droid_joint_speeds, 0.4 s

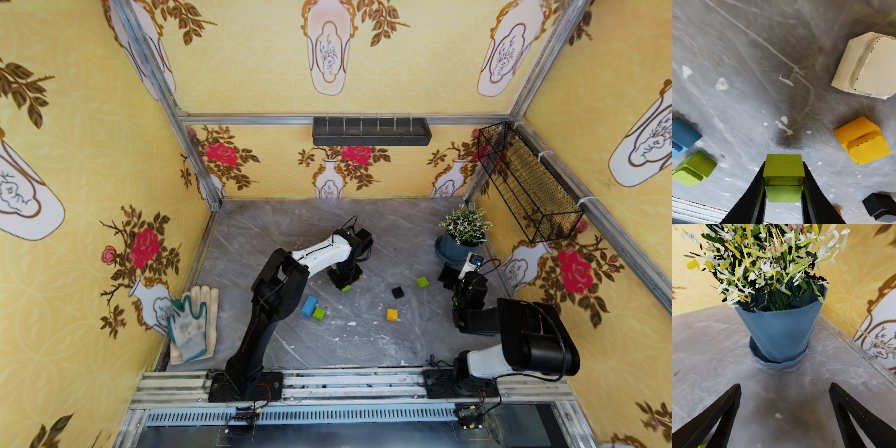R joints -9 84 10 52 10 8, 332 -384 77, 88 -31 -36, -35 -93 -6, 92. L joints -44 126 99 -65 1 -75, 298 20 37, -4 2 -100, 52 -86 -3, 31. Camera -133 58 885, 64 -1 -77, -2 -100 0

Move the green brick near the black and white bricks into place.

[0.00, 0.00, 0.00, 0.00, 0.00, 0.00, 0.00, 0.09, -0.09, -0.20, 0.11, -0.01, -0.26, 1.00]
